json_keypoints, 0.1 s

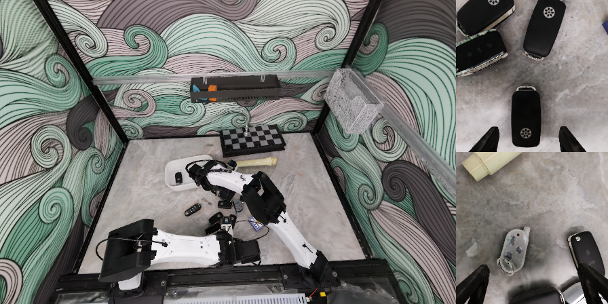R 377 -39 51, 43 -47 -77, -64 -76 11, 85. L 101 -15 43, 37 -2 -93, -3 -100 1, 57. Camera -108 -21 856, 65 -1 -76, -4 -100 -2
{"right": {"points": [326.3, 18.3, 143.7, 411.3, 1.2, 45.5, 343.6, -78.4, 57.0]}, "left": {"points": [55.9, -12.5, 154.7, 99.8, -53.6, 43.9, 102.0, 23.7, 43.1]}}

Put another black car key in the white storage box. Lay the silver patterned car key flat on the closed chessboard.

{"right": {"points": [331.8, 4.7, 156.2, 412.6, 19.3, 53.9, 366.3, -76.0, 58.7]}, "left": {"points": [61.1, -11.5, 132.2, 103.7, -50.8, 20.1, 106.4, 27.4, 21.1]}}
